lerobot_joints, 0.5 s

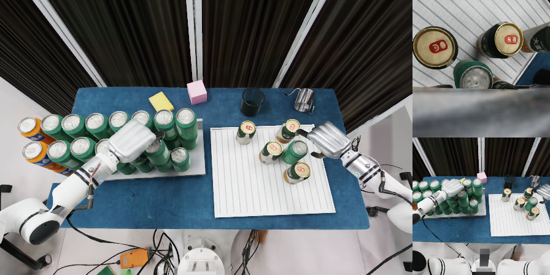R joints 39 -63 -7 -60 -104 67 24, 462 -351 164, 7 33 -94, 72 64 28, 76, tips -27 81 135, -35 143 143, -42 84 99, -60 84 95, -65 80 62. L joints -54 -45 -7 -120 64 48 27, 414 147 250, 5 -34 -94, 70 -66 27, 63, tips 18 84 133, 32 136 144, 34 83 89, 46 79 72, 62 74 65. Camera 198 -12 861, 38 0 -93, 1 -100 0
{"right_j1.pos": 38.9, "right_j2.pos": -63.0, "right_j3.pos": -6.5, "right_j4.pos": -59.7, "right_j5.pos": -104.3, "right_j6.pos": 67.2, "right_j7.pos": 23.9, "right_grip.pos": 75, "right_thumb_x.pos": -27.4, "right_thumb_y.pos": 81.0, "right_thumb_z.pos": 134.5, "right_index_x.pos": -35.5, "right_index_y.pos": 142.7, "right_index_z.pos": 143.2, "right_middle_x.pos": -41.6, "right_middle_y.pos": 83.7, "right_middle_z.pos": 99.4, "right_ring_x.pos": -60.0, "right_ring_y.pos": 83.9, "right_ring_z.pos": 95.0, "right_little_x.pos": -65.0, "right_little_y.pos": 79.8, "right_little_z.pos": 62.4, "left_j1.pos": -54.4, "left_j2.pos": -44.5, "left_j3.pos": -6.5, "left_j4.pos": -120.5, "left_j5.pos": 64.4, "left_j6.pos": 48.2, "left_j7.pos": 26.5, "left_grip.pos": 63, "left_thumb_x.pos": 18.0, "left_thumb_y.pos": 84.2, "left_thumb_z.pos": 132.5, "left_index_x.pos": 31.6, "left_index_y.pos": 136.4, "left_index_z.pos": 143.7, "left_middle_x.pos": 34.1, "left_middle_y.pos": 82.9, "left_middle_z.pos": 88.9, "left_ring_x.pos": 45.9, "left_ring_y.pos": 78.5, "left_ring_z.pos": 72.1, "left_little_x.pos": 62.2, "left_little_y.pos": 73.5, "left_little_z.pos": 65.5}

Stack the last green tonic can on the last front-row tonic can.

{"right_j1.pos": 37.1, "right_j2.pos": -70.9, "right_j3.pos": -6.7, "right_j4.pos": -51.8, "right_j5.pos": -104.4, "right_j6.pos": 67.8, "right_j7.pos": 23.3, "right_grip.pos": 91, "right_thumb_x.pos": -27.9, "right_thumb_y.pos": 78.2, "right_thumb_z.pos": 136.5, "right_index_x.pos": -35.1, "right_index_y.pos": 146.7, "right_index_z.pos": 142.9, "right_middle_x.pos": -41.6, "right_middle_y.pos": 83.7, "right_middle_z.pos": 99.3, "right_ring_x.pos": -59.9, "right_ring_y.pos": 83.9, "right_ring_z.pos": 94.9, "right_little_x.pos": -65.0, "right_little_y.pos": 79.8, "right_little_z.pos": 62.4, "left_j1.pos": -54.8, "left_j2.pos": -44.6, "left_j3.pos": -6.3, "left_j4.pos": -121.3, "left_j5.pos": 62.8, "left_j6.pos": 48.7, "left_j7.pos": 28.3, "left_grip.pos": 83, "left_thumb_x.pos": 18.7, "left_thumb_y.pos": 80.3, "left_thumb_z.pos": 135.6, "left_index_x.pos": 31.2, "left_index_y.pos": 143.5, "left_index_z.pos": 143.6, "left_middle_x.pos": 34.1, "left_middle_y.pos": 82.9, "left_middle_z.pos": 88.9, "left_ring_x.pos": 45.9, "left_ring_y.pos": 78.5, "left_ring_z.pos": 72.1, "left_little_x.pos": 62.2, "left_little_y.pos": 73.5, "left_little_z.pos": 65.5}
